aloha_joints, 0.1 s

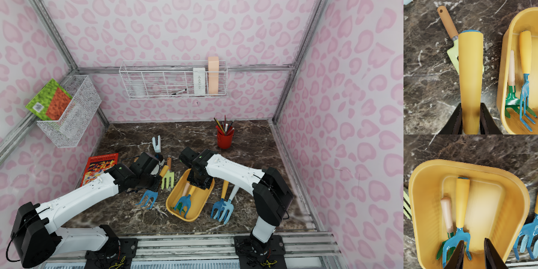R joints 49 95 74 -59 3 69, 225 -61 108, 15 10 -98, -34 -93 -14, 26. L joints -41 72 53 -46 -5 -17, 229 126 129, 38 -22 -90, -39 -92 6, 18. Camera -152 -79 873, 66 0 -75, -2 -100 -2
[-0.717, 1.250, 0.928, -0.807, -0.088, -0.305, 0.18, 0.857, 1.660, 1.290, -1.035, 0.049, 1.207, 0.27]

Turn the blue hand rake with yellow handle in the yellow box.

[-0.577, 1.193, 0.870, -0.808, 0.057, -0.149, 0.00, 0.940, 1.717, 1.328, -1.026, 0.117, 1.362, 0.27]
